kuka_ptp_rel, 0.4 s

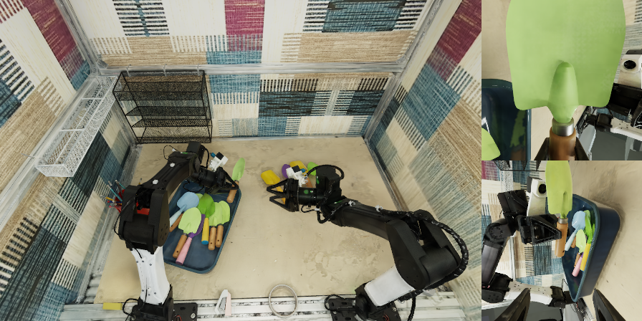R joints 20 90 42 26 -55 68, 322 -46 166, 23 95 -22, 0 -23 -97, 63. L joints -12 113 87 -52 57 -8, 369 86 140, -6 -84 -54, -14 -53 84, 22. Camera -116 64 876, 64 -1 -77, -3 -100 -1

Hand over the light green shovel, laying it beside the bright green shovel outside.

R: PTP_REL {A1 6.43, A2 6.89, A3 5.19, A4 3.92, A5 5.94, A6 2.31}
R: GRIP(64.1)
L: PTP_REL {A1 -2.34, A2 -2.13, A3 -10.44, A4 27.71, A5 2.73, A6 -21.50}
L: GRIP(0.0)
